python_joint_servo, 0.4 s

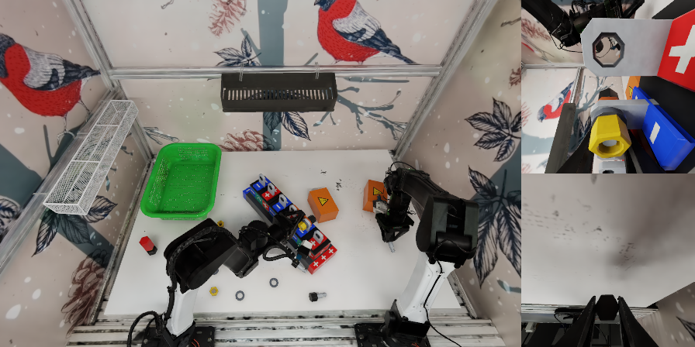R joints -10 114 84 -77 5 -17, 286 -377 52, -34 -3 -94, 12 -99 -1, 26. L joints -45 113 39 75 9 91, 325 -62 137, 59 -81 -1, -1 1 -100, 31. Camera -111 72 887, 64 -1 -77, -2 -100 0
right.servo_j([-0.181, 1.996, 1.467, -1.349, 0.087, -0.304])
right.gripper.move(0.026)
left.servo_j([-0.787, 1.971, 0.675, 1.301, 0.150, 1.588])
left.gripper.move(0.031)

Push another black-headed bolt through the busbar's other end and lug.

right.servo_j([-0.078, 1.936, 1.539, -1.371, -0.106, 0.007])
right.gripper.move(0.000)
left.gripper.move(0.000)
